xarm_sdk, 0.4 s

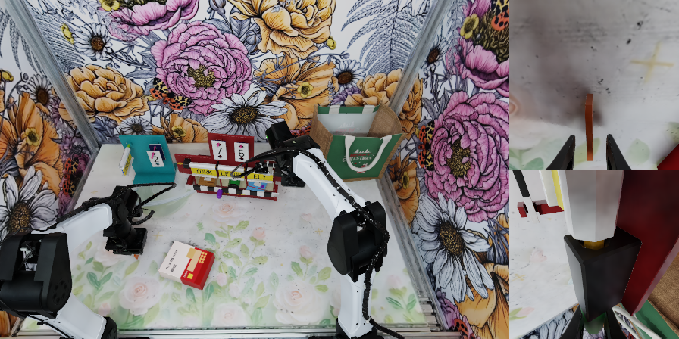R 446 -202 180, 46 -29 -84, 86 -11 50, 17. L 267 298 27, 2 1 -100, 0 -100 -1, 30. Camera -135 -58 885, 65 -1 -76, -1 -100 1
right.set_servo_cartesian([445.9, -202.3, 180.2, 149.0, 11.2, 76.1])
right.set_gripper_position(157)
left.set_servo_cartesian([267.0, 298.4, 26.6, -179.7, -0.9, 0.2])
left.set_gripper_position(270)

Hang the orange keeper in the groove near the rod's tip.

right.set_servo_cartesian([446.9, -198.3, 180.2, 148.9, 10.3, 76.5])
right.set_gripper_position(32)
left.set_servo_cartesian([266.3, 299.3, 16.7, -179.7, 0.1, 0.2])
left.set_gripper_position(261)
